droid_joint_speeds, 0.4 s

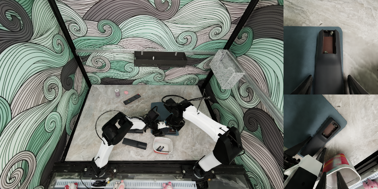R joints 33 93 76 -74 -1 79, 231 -149 139, -2 1 -100, -73 -68 1, 18. L joints -47 121 69 -1 30 33, 264 -111 19, -2 -72 -69, -100 1 2, 57. Camera -119 64 901, 64 -1 -77, 1 -100 2

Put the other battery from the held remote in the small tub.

[0.00, 0.00, 0.00, 0.00, 0.00, 0.00, 0.81, 0.01, -0.02, 0.03, -0.07, 0.00, 0.01, 0.41]
